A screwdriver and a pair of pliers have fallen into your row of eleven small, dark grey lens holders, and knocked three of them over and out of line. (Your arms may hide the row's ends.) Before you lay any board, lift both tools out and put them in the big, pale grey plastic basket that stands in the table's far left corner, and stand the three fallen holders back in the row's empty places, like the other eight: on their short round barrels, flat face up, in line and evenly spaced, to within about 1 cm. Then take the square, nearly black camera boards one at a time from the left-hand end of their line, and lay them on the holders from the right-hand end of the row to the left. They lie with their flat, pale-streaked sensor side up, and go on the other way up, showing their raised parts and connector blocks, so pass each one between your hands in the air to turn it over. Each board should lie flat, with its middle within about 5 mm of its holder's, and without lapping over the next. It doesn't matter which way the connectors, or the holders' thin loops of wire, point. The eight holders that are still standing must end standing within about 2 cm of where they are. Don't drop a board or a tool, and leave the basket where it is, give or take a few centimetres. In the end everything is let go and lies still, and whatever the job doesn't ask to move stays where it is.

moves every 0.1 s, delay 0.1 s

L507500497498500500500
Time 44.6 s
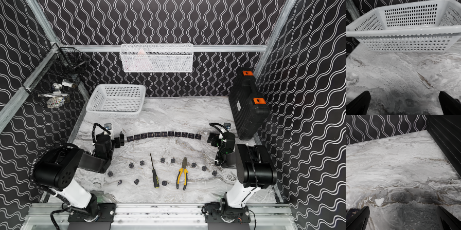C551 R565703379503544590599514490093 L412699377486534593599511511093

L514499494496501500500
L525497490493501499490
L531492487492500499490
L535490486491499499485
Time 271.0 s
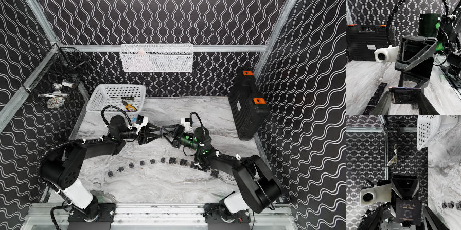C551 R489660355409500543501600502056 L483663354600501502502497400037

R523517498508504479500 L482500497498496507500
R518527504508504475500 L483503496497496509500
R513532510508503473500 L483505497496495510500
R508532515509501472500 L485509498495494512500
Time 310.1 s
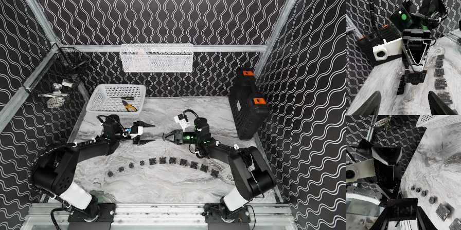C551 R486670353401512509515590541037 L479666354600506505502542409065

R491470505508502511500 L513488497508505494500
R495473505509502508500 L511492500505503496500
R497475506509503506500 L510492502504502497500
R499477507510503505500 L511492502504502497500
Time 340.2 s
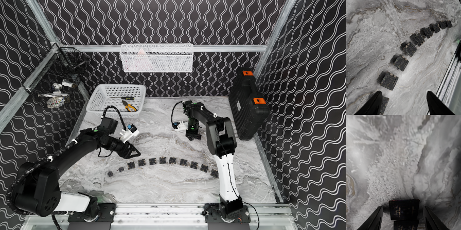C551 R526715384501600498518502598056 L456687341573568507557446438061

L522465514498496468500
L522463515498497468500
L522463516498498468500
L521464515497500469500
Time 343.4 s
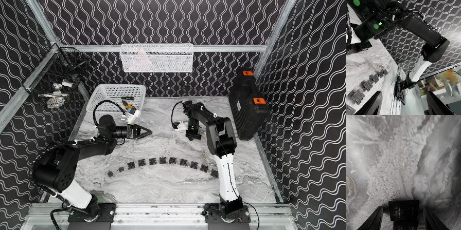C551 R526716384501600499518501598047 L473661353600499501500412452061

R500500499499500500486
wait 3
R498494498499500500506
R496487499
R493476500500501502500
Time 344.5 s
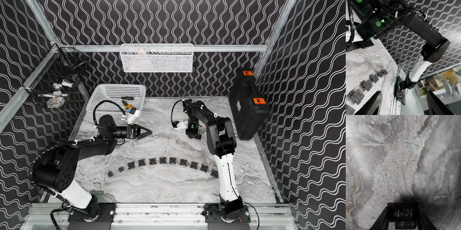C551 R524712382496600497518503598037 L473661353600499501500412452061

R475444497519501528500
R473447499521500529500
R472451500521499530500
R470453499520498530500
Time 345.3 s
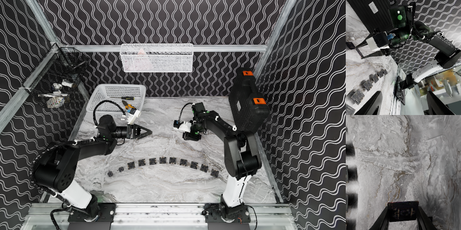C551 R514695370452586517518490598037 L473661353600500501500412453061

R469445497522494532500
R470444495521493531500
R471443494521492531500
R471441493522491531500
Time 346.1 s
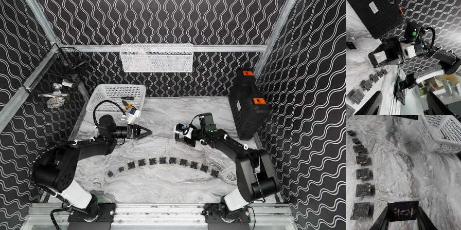C551 R502680361416547526516476596037 L473661353600500501500412453061

R469437483523485529500
R470438482523484528500
R471439482523484527500
R471446486522485525500
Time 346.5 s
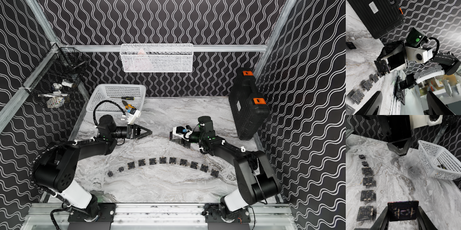C551 R494672357405524519511468594037 L473661353600500501500412453061

R471456489520485523500
R475466492517488519500
R479468493516490516500
R488467493514494512500 L506501500501500500505
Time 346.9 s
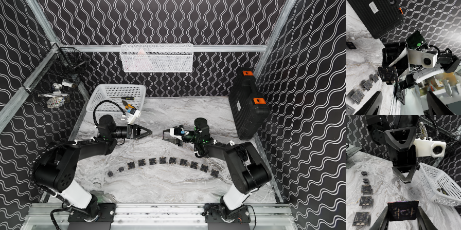C551 R485669356401507509506461592037 L473661353600500501500412453061

R493469494513496509500 L512503499501500500505
R498471496511498507500 L519503499
R499475497509498506500 L521503501
R499477497508498505500 L519501504
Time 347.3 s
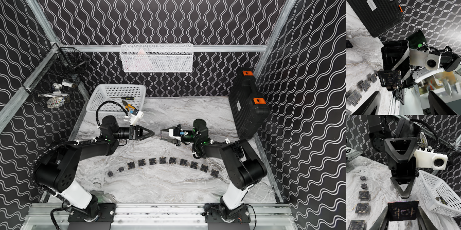C551 R484666355400503507505457590037 L478663351600500499500411454065

R499479497507499505500 L516498506502498500500
R499481498506499504500 L511496508503497500500
R499484499505499503500 L509495508504498499500
R499487499504500502500 L509496507503498499500
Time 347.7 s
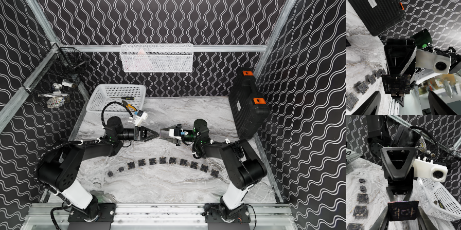C551 R484663354400500506505454589037 L481663351600501500501411455065

R500490499503500501500 L511496506503499499500
R500494499 L511494506504499499500
R500497501 L510492506504499499500
L509493507504499499500
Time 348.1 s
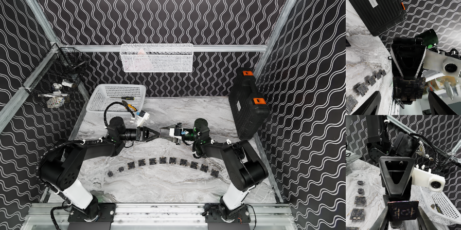C551 R483660354400498505506452587037 L484664351600501500501411455065

R500502501 L507494506504499499500
R500503501 L505495506503499499500
R500503501 L503495505503499499500
R500503500 L503495505503499499500
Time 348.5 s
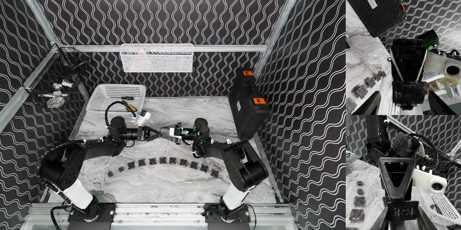C551 R483660354400498505506452587037 L485664351600501501501411455065

R500502500 L503495505503500499500
L503495504503500499500
L502495504503500499500
L502496502503500499500
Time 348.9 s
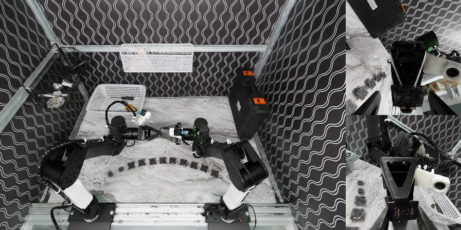C551 R483661354400498505505452588037 L485663352600500501501411454065

L501497501
hold
hold
hold
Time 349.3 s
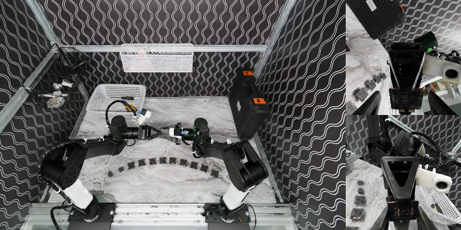C551 R483661354400498505505452588037 L486663352600500501501412453065

hold
hold
hold
hold
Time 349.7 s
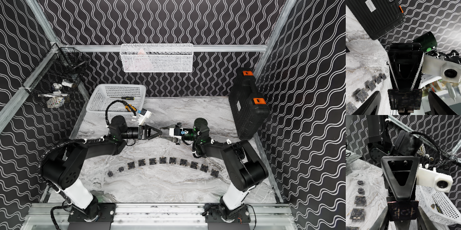C551 R483661354400498505505452588037 L486662352600500501500412452065

L500500500500500500466
L500501500500500500466
L500500500500500500480
L500500500500500500495
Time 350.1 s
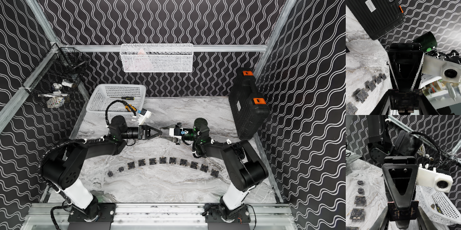C551 R483661354400498505505452588037 L486662352600500501500412452037

L500500500500500500495
L500500500500500500495
R500501500500500500521 L500500500500500500505
R500501500500500500521
R500501500500500500514
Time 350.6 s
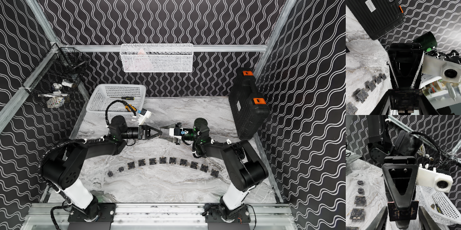C551 R483661354400498505505452588056 L486662352600500501500412452037

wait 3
R506500500 L494500500
R511500500 L487500500
R518501501499502499500 L482501500501499503500
R523500500498503497500 L477501499501498506500
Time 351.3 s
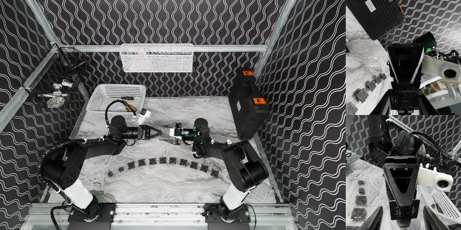C551 R485661354400499506506452588056 L484662353600500502501413451037

R525501501495506494500 L475502496502497509500
R524504501493507492500 L474502492502497510500
R524512504490509489500 L475507489502497512500
R524521508487511487500 L475513489501497513500
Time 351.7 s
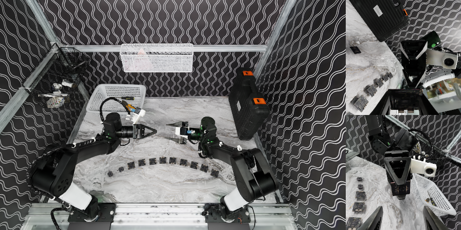C551 R492657354401503512509452587056 L477662353599508507510416447037

R525528512485512484500 L475516487500497515500
R525529516485513483500 L475517487501497516500
R525528519485513482500 L474518486502497518500
R526526519486514481500 L472520484502498519500
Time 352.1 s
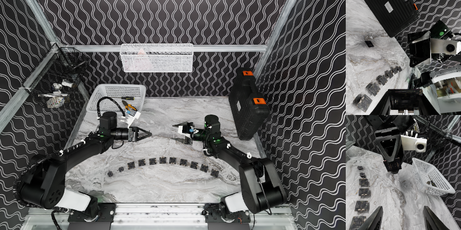C551 R499664358405519523514461591056 L471665351597521511524420444037

R527526518486513480500 L470523481502498522500
R528526516486513480500 L468525479502499524500
R528526516486512479500 L467525476502500526500
R528528516486512479500 L466525475502501527500
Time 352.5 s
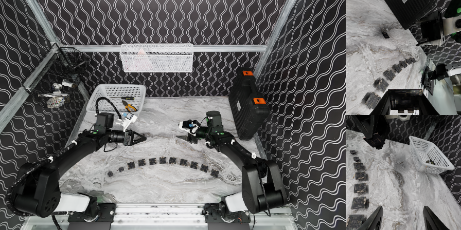C551 R507669363413539531519468593056 L463671348590541515541431441037

R528531516485511478500 L466525474501502528500
R529533516484510478500 L466525474501503528500
R529533515484510477500 L466524474501505528500
R530531514484509477500 L465523474500505528500
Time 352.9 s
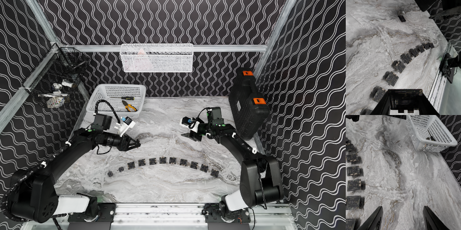C551 R513675369426559534523474594056 L455678344576563515556447436037

R530531513484508477500 L465522475500506528500
R530530512484508477500 L466520475500507528500
R530531511484507477500 L467519475499508527500
R530530510483507477500 L468519474499509527500
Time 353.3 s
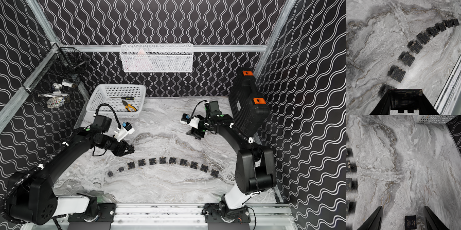C551 R520681374443576531525480595056 L446684340558581513564465431037

R531530510483506477500 L469519474498511527500
R531530509483505477500 L470518474498512526500
R531530507483504477500 L470519475497512526500
R530531505482504477500 L470519475496512525500
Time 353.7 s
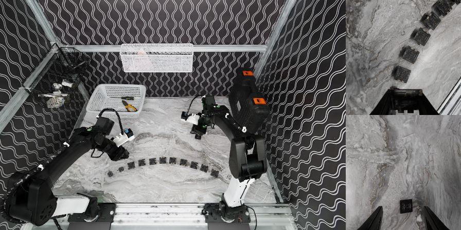C551 R526688380462590524526486595056 L438690336537592510562483423037

R529531504482503477500 L471522475495513525500
R527530502482502478500 L472524475493513524500
R523524498485501483500 L476522476492510519500
R517523493486500485500 L480522477491508517500
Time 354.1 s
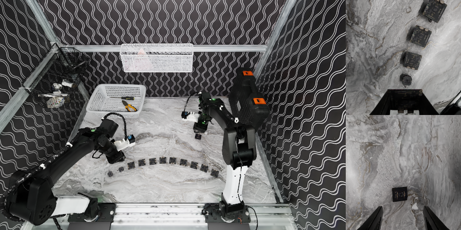C551 R533695385481597514527491596056 L433694334518598507553497416037

R513521490487500487500 L484520479492508515500
R509520492488499488500 L488520479492508514500
R507519493489499489500 L489518480492506512500
R506516492490499492500 L489514483493504509500
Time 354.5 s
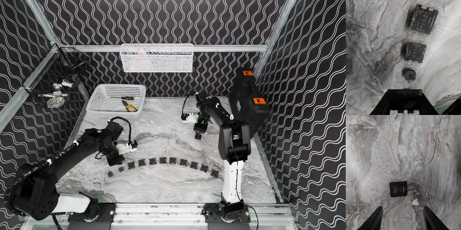C551 R535700385492599507526495597056 L431698333506600504546501411037

R506514492491500493500 L490512485494502507500
R506514492492500494500 L491513484494502507500
R505515493492500494500 L492515483493503507500
R504516493492500495500 L493515483493503507500
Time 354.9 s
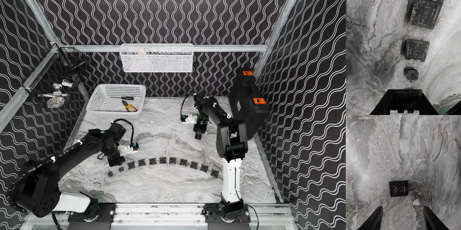C551 R536702385497600504525496597056 L430701333502600504542503410037

R503514493493500496500 L492512484493502505500
R503511493493500497500 L492509484494500504500
R503508493494500497500 L492506484494499503500
R502508493494501498500 L492506483493499503500
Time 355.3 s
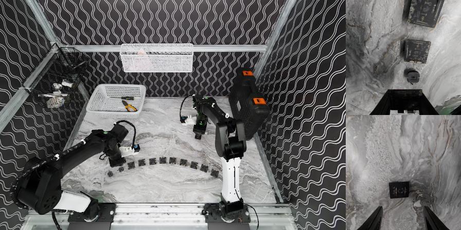C551 R536703385499600503524497597056 L430702333499600504540504409037

R502508493494501498500 L492506482493499503500
R502508493494501498500 L492506482493499503500
R502507494495501498500 L493505484494499502500
R502504495496500499500 L495502488495499502500
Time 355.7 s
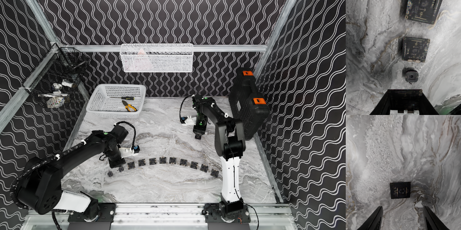C551 R536705384500600500525500597056 L429704331498600501540502408037

R501500497 L497500493497499501500
L499499496
hold
hold
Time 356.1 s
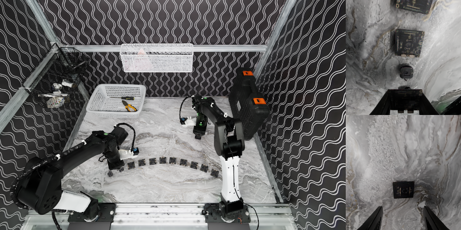C551 R536705383501600498525502597056 L428704329497600498540500408037

hold
hold
hold
R498506508503500501500 L506505510504500498500
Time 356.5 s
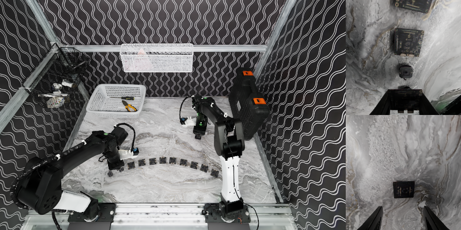C551 R536705383501600498525502597056 L428704329497600498541499409037

R497511514505500501500 L510510517507500496500
R497512515506500501500 L509511517507500496500
R498516509503500501500 L507515510504500498500
R500517502 L504517504
